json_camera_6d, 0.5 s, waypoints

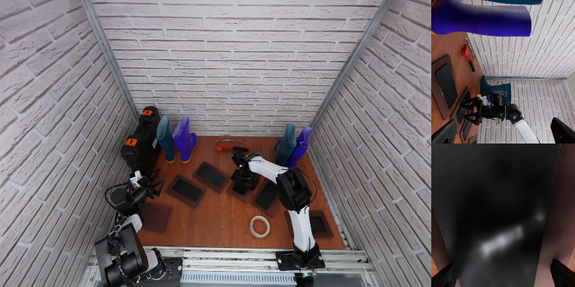R 159 238 996, 1 64 77, 85 40 -35, 93. L -259 156 810, 60 -60 53, -1 -66 -75, 93. Camera 936, 1 -64 -77
{"right": {"position": [0.159, 0.238, 0.996], "rotation": [0.527, -0.655, 0.542, 0.850, 0.399, -0.345], "gripper": 0.093}, "left": {"position": [-0.259, 0.156, 0.810], "rotation": [-0.803, -0.443, 0.399, -0.007, -0.662, -0.749], "gripper": 0.093}}

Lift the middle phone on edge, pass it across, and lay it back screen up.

{"right": {"position": [0.154, 0.239, 0.994], "rotation": [0.523, -0.654, 0.546, 0.852, 0.404, -0.333], "gripper": 0.060}, "left": {"position": [-0.259, 0.156, 0.810], "rotation": [-0.802, -0.443, 0.400, -0.007, -0.663, -0.749], "gripper": 0.094}}
